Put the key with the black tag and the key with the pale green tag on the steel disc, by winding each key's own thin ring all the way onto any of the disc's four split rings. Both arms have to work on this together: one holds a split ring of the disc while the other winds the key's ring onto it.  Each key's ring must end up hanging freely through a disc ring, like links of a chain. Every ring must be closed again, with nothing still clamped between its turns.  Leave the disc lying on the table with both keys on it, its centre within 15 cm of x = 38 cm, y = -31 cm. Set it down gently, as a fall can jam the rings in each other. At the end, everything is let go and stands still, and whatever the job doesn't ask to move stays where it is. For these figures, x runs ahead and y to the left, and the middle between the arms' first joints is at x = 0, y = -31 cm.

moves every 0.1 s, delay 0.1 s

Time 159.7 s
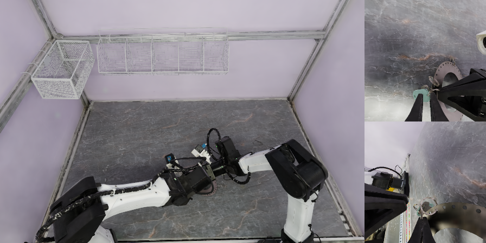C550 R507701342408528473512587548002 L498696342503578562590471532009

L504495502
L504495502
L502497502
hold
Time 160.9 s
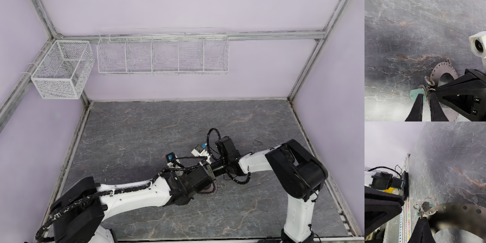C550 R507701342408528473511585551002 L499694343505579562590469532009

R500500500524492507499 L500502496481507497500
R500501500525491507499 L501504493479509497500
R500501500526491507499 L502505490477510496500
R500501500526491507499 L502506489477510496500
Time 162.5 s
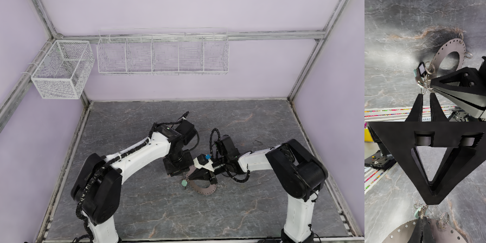C550 R506699344409530471468497595002 L500695346524597492592479532009

R502504497524491505499 L502504487476509493500
R501504497523491505499 L501504487477508493500
R501504498523491505499 L502504486478507494500
R502504498523491505499 L502506485481506494500
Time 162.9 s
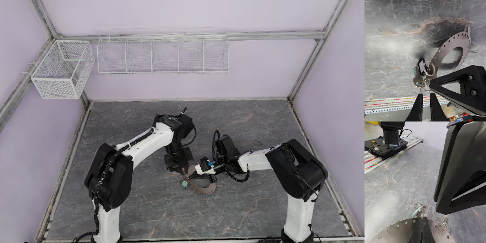C550 R506698344410530470462475589002 L500696346527594477593481530009

R502504498524491505499 L503507484484504495500
R502505497516494503499 L502505485488503496500
R502505497509496501499 L502502488491501496500
R502505498503498500499 L502501490493501496500
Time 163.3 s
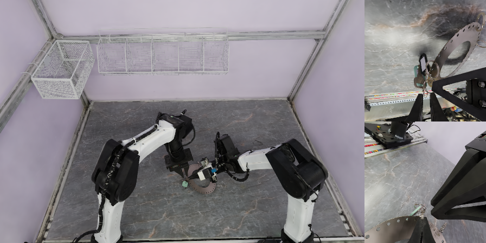C550 R505698344410531470458455579002 L501698344527591469594482528009

R502505498 L502501491493500497500
R502505497 L502501491493500497500
R502505497498500498499 L502501492493500497500
R502505497497500498499 L501502493494500498500
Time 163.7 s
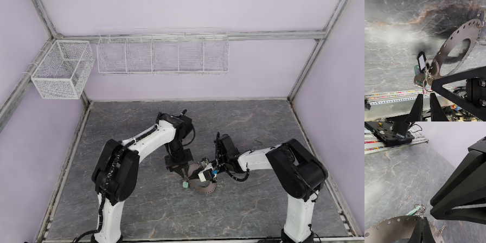C550 R505698344410531470458453577002 L501698342529590466594481528009

R502504498497500498499 L500502495496500499500
R501504498 L500501497
R501503499
R500502500
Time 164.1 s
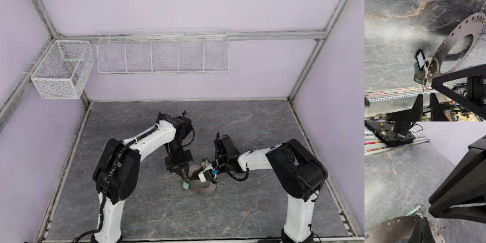C550 R506698343410532469457455578002 L502698341530588464594480529009

hold
hold
hold
hold
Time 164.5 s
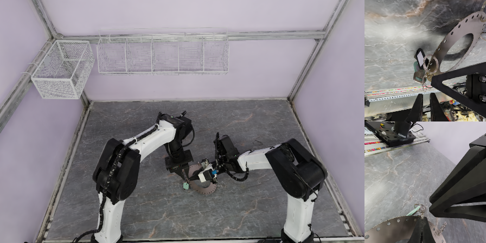C550 R506699343411532469457455578002 L501698341529588464594481529009

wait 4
L499502499506498499500
L498503499511496499500
L499501501518494497500
L505492509525493495500
L509490513528493493500
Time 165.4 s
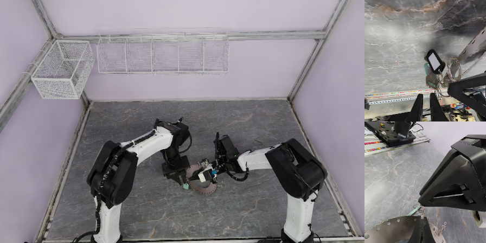C550 R506699343411532469457455578002 L498702337529591470593480531009

L512492515528493494500
L511493516521494495500
L511492517516495496500
L510491517511496496500
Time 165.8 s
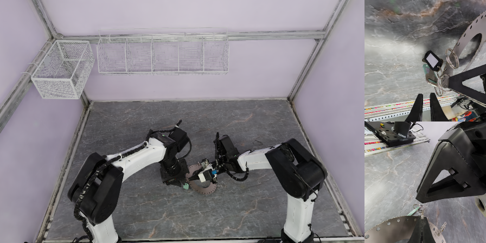C550 R506699343411532469457455578002 L499702338532594487591473531009

L508491513509498496500
L507490509507499497500
L506490508507499497500
L505491506506499497500
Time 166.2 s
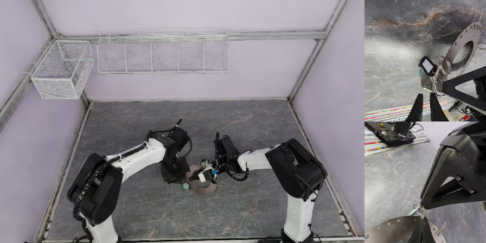C550 R506699343411532469457455578002 L499701340534594491590471532009

L504493504504499498500
L502497502
hold
hold
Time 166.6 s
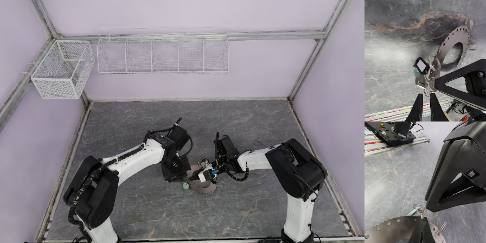C550 R506699343411532469457455578002 L500699341535593495589468531009

hold
L502501497505499502500
L504502495510497503500
L504502494513496504500
L503500499517494504500
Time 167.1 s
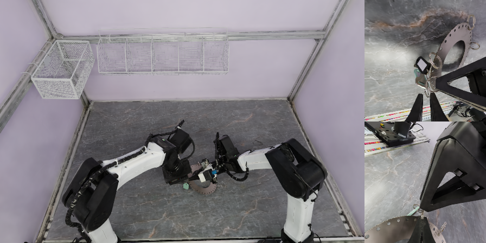C550 R506699343411532469457455578002 L501700338532595502591469529009

L503501505521492505500
L502503508523491506500
L501503511525490506500
L500500514519491504500
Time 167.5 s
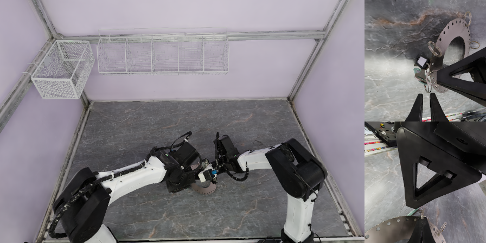C550 R506699343411532469457455578002 L502702336526595519591470527009

L498497515513493501500
L499495515508495500500
L498497510505496500500
L498497508504497500500
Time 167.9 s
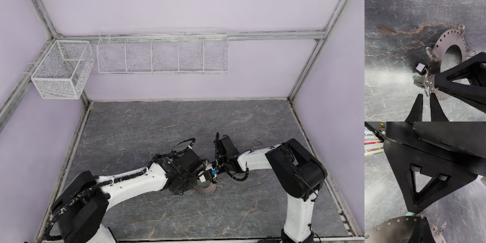C550 R506699343411532469457455578002 L503701339524593528591468528009

L497498507503498500500
L498498506503499500500
L499499503
L499499502
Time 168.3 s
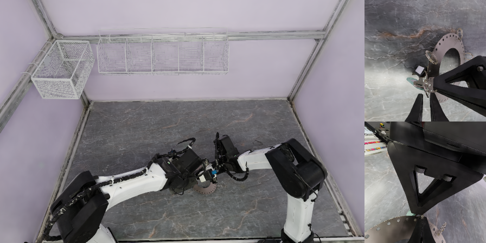C550 R506699343411532469457455578002 L502701340523592531590468528009

hold
hold
hold
hold
